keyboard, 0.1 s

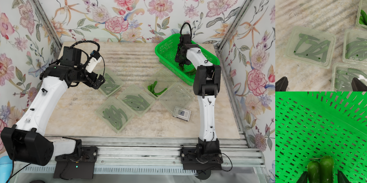R 305 855 743, 16 88 45, 95 -1 -32, 42. L -193 655 468, 33 80 51, 83 1 -56, 89. Camera 885, 1 86 51, 100 -1 0

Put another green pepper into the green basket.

R> a1 r5
